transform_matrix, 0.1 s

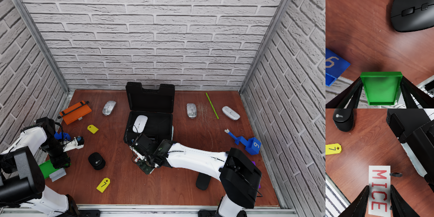R 212 23 97, 27 32 -91, 78 -63 1, 43. L 240 407 59, 0 0 -100, -83 -56 0, 77. Camera -119 -43 881, 63 -1 -77, 0 -100 2
right matrix: 0.572 0.775 0.267 0.212 0.707 -0.631 0.319 0.023 0.416 0.007 -0.909 0.097; gripper: 0.043
left matrix: 0.558 -0.830 0.004 0.240 -0.830 -0.558 0.003 0.407 0.000 -0.005 -1.000 0.059; gripper: 0.077

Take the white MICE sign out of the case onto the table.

right matrix: 0.494 0.836 0.239 0.191 0.742 -0.549 0.385 0.038 0.453 -0.013 -0.891 0.064; gripper: 0.037
left matrix: 0.558 -0.830 0.003 0.240 -0.830 -0.558 0.003 0.407 -0.001 -0.004 -1.000 0.059; gripper: 0.068
